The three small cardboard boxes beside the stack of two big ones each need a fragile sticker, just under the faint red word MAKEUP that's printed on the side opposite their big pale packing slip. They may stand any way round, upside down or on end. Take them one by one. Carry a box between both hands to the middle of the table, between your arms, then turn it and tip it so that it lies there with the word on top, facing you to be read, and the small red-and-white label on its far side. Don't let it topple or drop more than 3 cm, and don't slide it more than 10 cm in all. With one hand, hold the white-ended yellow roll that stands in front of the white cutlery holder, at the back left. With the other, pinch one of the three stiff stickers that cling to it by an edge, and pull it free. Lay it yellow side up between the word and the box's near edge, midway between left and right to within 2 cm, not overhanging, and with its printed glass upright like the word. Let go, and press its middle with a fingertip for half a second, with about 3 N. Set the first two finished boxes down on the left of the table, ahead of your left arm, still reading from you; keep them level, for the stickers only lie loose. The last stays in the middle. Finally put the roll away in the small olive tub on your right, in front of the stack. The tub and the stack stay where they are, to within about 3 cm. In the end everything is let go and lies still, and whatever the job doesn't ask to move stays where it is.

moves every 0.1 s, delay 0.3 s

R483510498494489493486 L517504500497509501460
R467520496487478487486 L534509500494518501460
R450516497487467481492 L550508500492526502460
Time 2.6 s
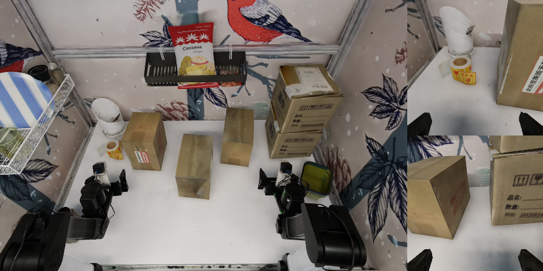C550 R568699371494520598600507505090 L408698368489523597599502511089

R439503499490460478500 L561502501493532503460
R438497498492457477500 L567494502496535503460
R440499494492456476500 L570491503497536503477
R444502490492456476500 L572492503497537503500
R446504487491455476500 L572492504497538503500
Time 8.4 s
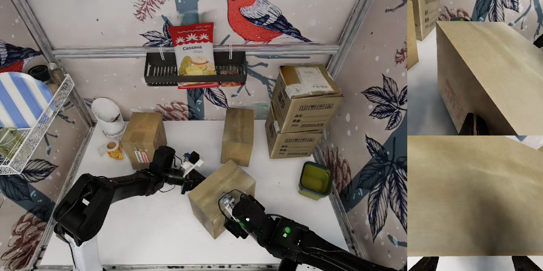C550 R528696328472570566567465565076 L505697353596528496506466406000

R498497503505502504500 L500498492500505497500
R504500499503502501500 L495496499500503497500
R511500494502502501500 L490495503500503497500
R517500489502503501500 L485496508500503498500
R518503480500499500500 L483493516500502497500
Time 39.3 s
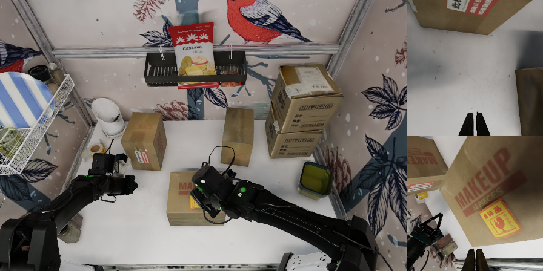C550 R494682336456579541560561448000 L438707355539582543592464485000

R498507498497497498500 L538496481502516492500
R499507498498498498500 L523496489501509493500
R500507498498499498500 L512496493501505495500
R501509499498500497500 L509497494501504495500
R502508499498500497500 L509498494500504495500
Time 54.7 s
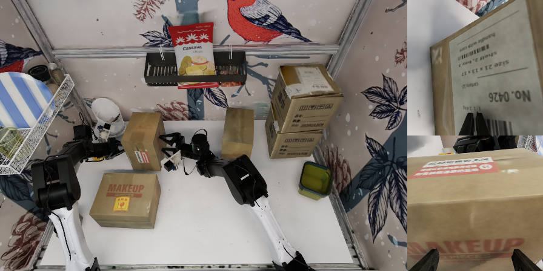C550 R452697404406501533502400506076 L417705404576543548557419483000

R473511473496492498500 L537476492504509495500
R473511473496492498500 L537476491504509495500
R473502473496492498500 L538466490502509495500
R473492473495492498500 L538456489500508494500
R482477474493494498500 L546440489501509494500
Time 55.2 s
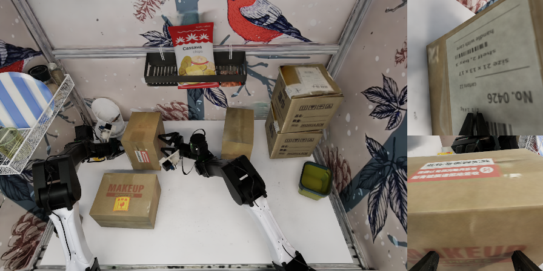C550 R451697405406501534502400506076 L418705405576543549556419483000

R490461476491496499500 L554425490503511494500
R505453473486499500500 L568416492506514494500
R518450470483502501500 L581412493508517494500
R526457466479504501500 L589419488508519493500
R528466464477504501500 L590428483506520493500
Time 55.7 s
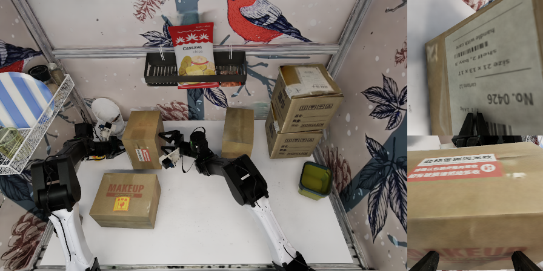C550 R454691406408503538501401512076 L420698404575546547557419487000

R527473459475505501500 L588435475504519493500
R526476456475505502500 L587437469504519493500
R526477451474506503500 L585438462504520493500
R526476449475507504500 L584435458505520493500
R525477446475507505500 L582436453506521492500
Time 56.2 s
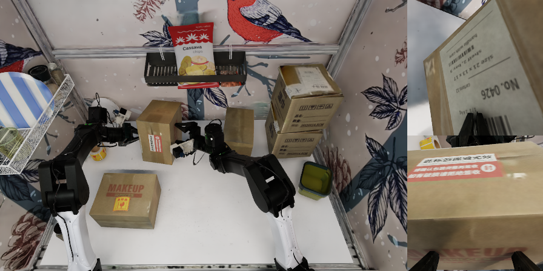C550 R475678401417513553507406534076 L441684404581545538555419479000

R524479444474507506500 L580438448506521492500
R521482443474508507500 L576442444505521492500
R520486442474508507500 L574447440504521491500
R517491441473508508500 L570453437503521491500
R514494441473508509500 L566458435502521491500
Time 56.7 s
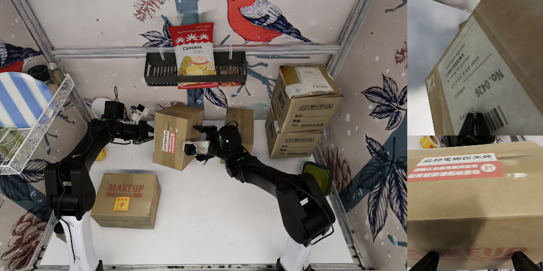C550 R492668388428526565520419555076 L459674396585545528552420470000

R510495442474508510500 L563462435501522492500
R509496444475508511500 L560464435501522492500
R508498447476507512500 L558467435502522491500
R506500449476507513500 L556469435503522491500
R505503453477507514500 L554471437503522490500
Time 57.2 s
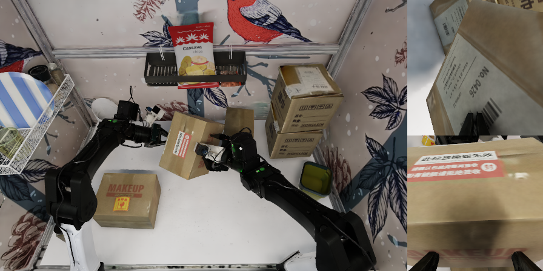C550 R505663371440540569538438569076 L474670384588545516547419464000

R505503457477508515500 L554472439505523490500
R504508461478507516500 L554477441505523489500
R503511464478507517500 L554479443506523489500
R503519469479506518500 L554486446506524488500
R503523473480505519500 L556492448506524487500
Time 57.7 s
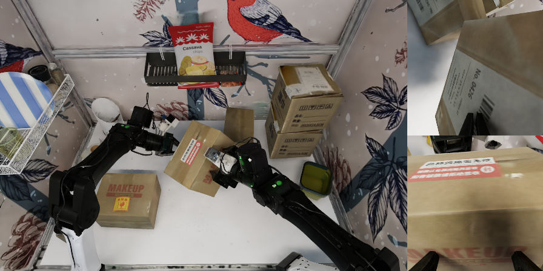C550 R513663355446552567555461574076 L485673373589546504544419461000

R504531478481504519500 L558503450504525487500
R504537483482503519500 L561515451501526487500
R503538490486502518500 L561524455500525487500
R501533496491501518500 L560528456499524487500
R494527499497498516500 L550527455497521487500
